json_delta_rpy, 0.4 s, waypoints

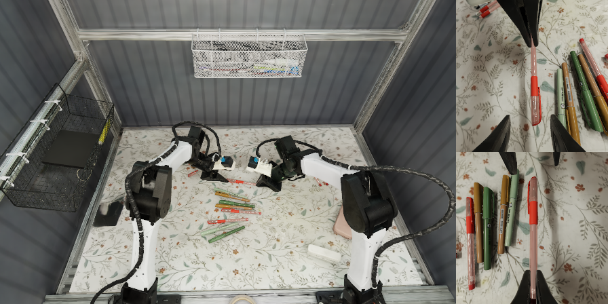R 393 -65 59, 13 59 -80, 97 -26 -3, 8. L 426 60 76, -5 -75 -65, -94 26 -22, 46. Camera -134 61 877, 64 -1 -77, -2 -100 -1

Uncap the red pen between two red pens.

{"right": {"position": {"x": -0.5, "y": 2.1, "z": 20.3}, "rotation": {"roll": 1.5, "pitch": -1.7, "yaw": 0.5}, "grip": 0.04}, "left": {"position": {"x": -2.8, "y": -14.0, "z": -1.5}, "rotation": {"roll": -0.2, "pitch": -0.6, "yaw": 0.6}}}
